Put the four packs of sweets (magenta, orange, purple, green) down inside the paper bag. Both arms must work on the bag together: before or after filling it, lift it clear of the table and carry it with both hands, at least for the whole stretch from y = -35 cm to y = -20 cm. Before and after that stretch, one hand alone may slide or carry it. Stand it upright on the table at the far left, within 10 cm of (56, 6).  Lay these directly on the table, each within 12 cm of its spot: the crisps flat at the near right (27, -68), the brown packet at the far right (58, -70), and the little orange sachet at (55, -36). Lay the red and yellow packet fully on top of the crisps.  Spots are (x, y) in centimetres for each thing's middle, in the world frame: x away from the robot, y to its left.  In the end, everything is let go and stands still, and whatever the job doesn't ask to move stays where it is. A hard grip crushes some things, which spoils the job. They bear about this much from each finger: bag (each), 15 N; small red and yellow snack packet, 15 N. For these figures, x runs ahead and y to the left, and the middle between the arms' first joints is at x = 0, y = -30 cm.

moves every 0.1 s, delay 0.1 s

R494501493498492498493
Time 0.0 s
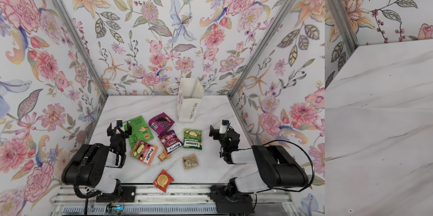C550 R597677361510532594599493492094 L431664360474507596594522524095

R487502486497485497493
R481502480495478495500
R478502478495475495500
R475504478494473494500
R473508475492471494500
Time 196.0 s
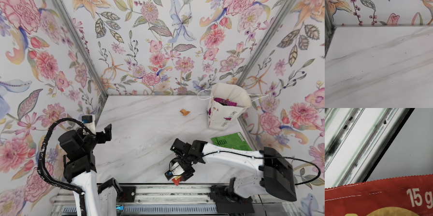C550 R523681289469592476447504584068 L422633337501534594600499499095

R523489520502520504500
R520491517502517503500
R522490518503519503500
R525491519502520502500
R523493517502517502500
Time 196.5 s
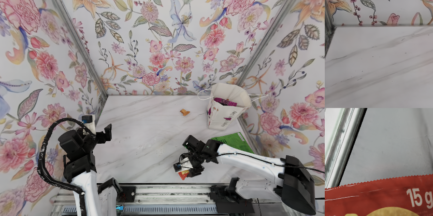C550 R533680295463592484467503594068 L422633337501534594600499499095

R526492518502519502500
R529492517501520502500
R525493514501517501500
R527492515501517501500
R529493516501518501500
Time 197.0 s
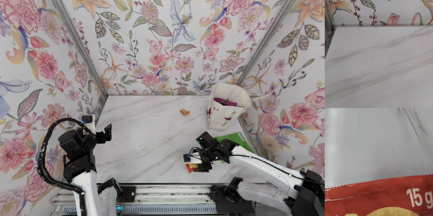C550 R545679301460591495492502600068 L422633337501534594600499499095

R526494513501516501500
R528493514501517501500
R530493515501518501500
R526494513501516501500
R527494512501516501500
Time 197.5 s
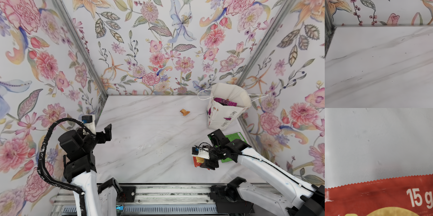C550 R556678306460592504515502599068 L422633337501534594600499499095

R530493514501517501500
R525494512501514501500
R527493513502514501500
R529493514502515501500
R525493512503512501500
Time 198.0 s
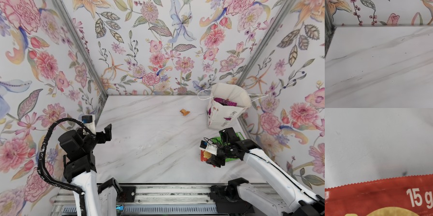C550 R569678311463592514541502591068 L422633337501534594600499499095

R526492513503513501500
R528492515503514501500
R524492514503513501500
R526491517503514501500
R530489520504515501500
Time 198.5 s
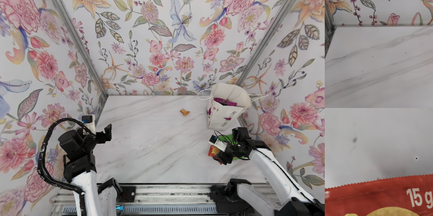C550 R582678315468592521561503579068 L422633337501534594600499499095

R526488519504513501500
R529485523506514500500
R532485526507516500500
R527486525507513499500
R531485527507516499500
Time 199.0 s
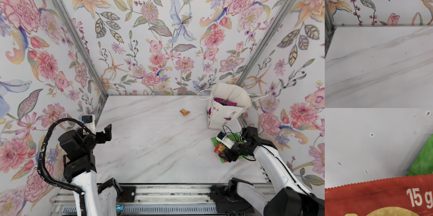C550 R592679318472593525575505566068 L422633337501534594600499499095

R535484528507518499500
R532485526506516498500
R536485527506518498500
R538486527506519497500
R534486525506517497500
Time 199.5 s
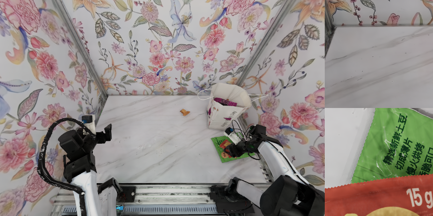C550 R602678323477592531587505549068 L422633337501534594600499499095

R538489526506519497500
R539491527506519497500
R536491525505517497500
R527498522506512496500
R518503519506507496500
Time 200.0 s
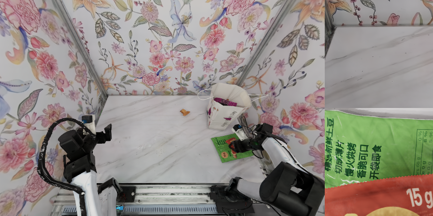C550 R614680328485593534596505527068 L422633337501534594600499499095

R514508516506505496500
R511509512504504497500
R510507511504503497500
R510504512505502497500
R509504511505502497500
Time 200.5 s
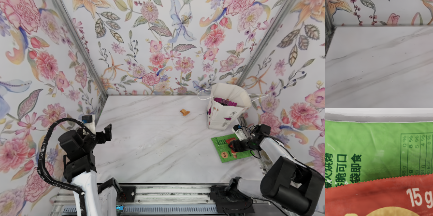C550 R616685331488593536597504523068 L422633337501534594600499499095

R508504510504502498500
R508503510504502498500
R508503510504502498500
R507503509504501498500
R507500508504501498500
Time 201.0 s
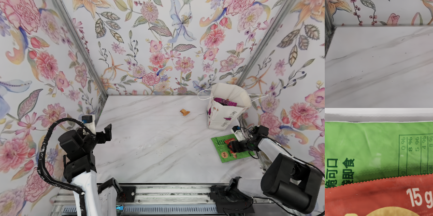C550 R617688331488592537597503523068 L422633337501534594600499499095

R506499507503501498500
R505499506502501499500
R505499505
R505499504
R505499504
R504499504
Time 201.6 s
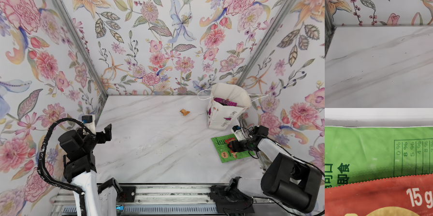C550 R617688332489592538597502522068 L422633337501534594600499499095

R504499503
R503499503
R503499502
R502499502
R502499501
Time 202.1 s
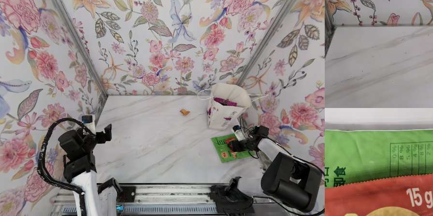C550 R618688333489591539598502522068 L422633337501534594600499499095

R502499501
R502499501
R502499501
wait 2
R501498500500500499517
R501497500501500499517
R499495500501500500511
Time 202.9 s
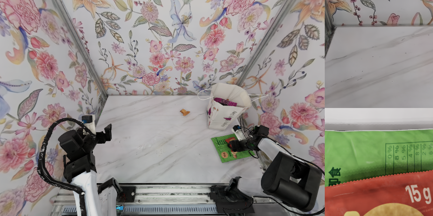C550 R618689333490592539598501522074 L422633337501534594600499499095

R498494501
R499477493
R501460485
R502444478
R498439475502497501500
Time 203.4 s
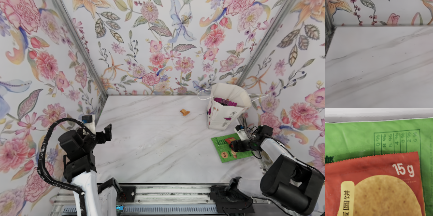C550 R621683331493592539598499518084 L422633337501534594600499499095

R490461478500495503500
R484483483498494505500
R481498489497494506500
R484498494499495506500
R487497498501496504500
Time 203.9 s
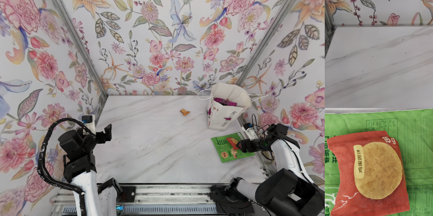C550 R623671325495592539598498518084 L422633337501534594600499499095

R489496500502496504500
R491496501502497503500
R494496501502498502500
R496496501
R499496501
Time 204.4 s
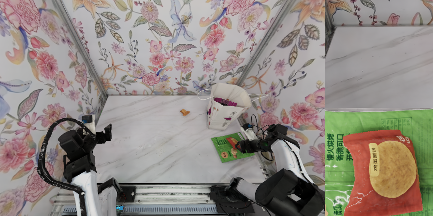C550 R621671325491592539598501520084 L422633337501534594600499499095

R500498501
hold
hold
R502499501
R502499501
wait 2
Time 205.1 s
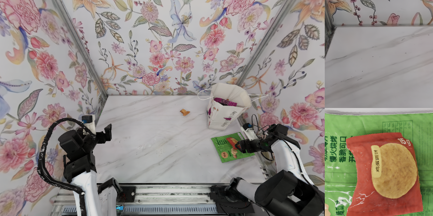C550 R620670325490591540598501521084 L422633337501534594600499499095

hold
hold
R504496504505506497489 L506494512501505507490
R506491507510512495489 L512487525502510513490
R508486510515517494493 L516481535504514519494
R508486510517519495500 L517474539507514522500
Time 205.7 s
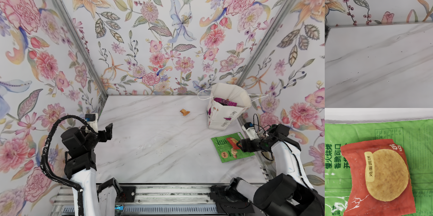C550 R621667326495589546599497516074 L425633341506536593600503493086

R508493509512515497500 L509476528508509519500
R509493509512515498488 L511475527509509519500
R509491510514516498488 L514475530509510519500
R507492508512514498494 L514475527509509517500
R508488508515514499500 L518475529510509517490
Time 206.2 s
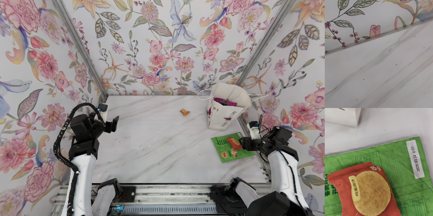C550 R622663328507580559600492499063 L430630352514535593595521478086

R509486509516514499500 L519479529510509518490
R508489507514513500500 L519478527510509516494
R508485507516513500489 L522479529511509516500
R508483508517513500489 L525479529511509516500
R507485507516512501494 L527480528511509516500
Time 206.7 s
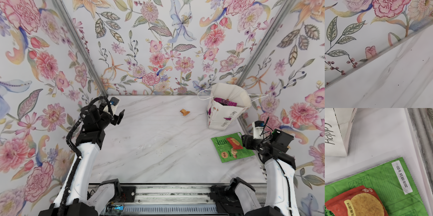C550 R623657330516569571598493484058 L439626363522532592586538466076

R507483508517511501500 L528480528512509516500
R508482509518511502500 L530482527512509515500
R507482509518510502500 L532482527512509515500
R508479510519510502491 L534483526512508514489
R509477512519510502491 L535483525513508514489
